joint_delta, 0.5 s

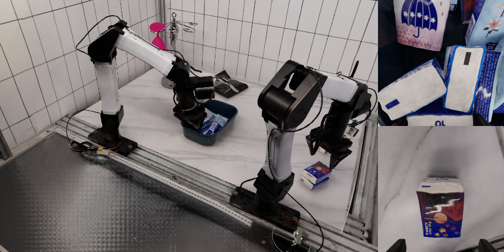R joints -28 80 59 -69 0 2, 198 -408 104, 0 0 -100, -50 -87 0, 67. L joints -63 92 61 -51 -15 -56, 177 50 75, 29 -2 -96, -11 -99 -1, 61. Camera -589 -391 718, 69 41 -59, 52 -86 1

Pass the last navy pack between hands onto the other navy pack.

R500500500500500500501 L501500499501500502475
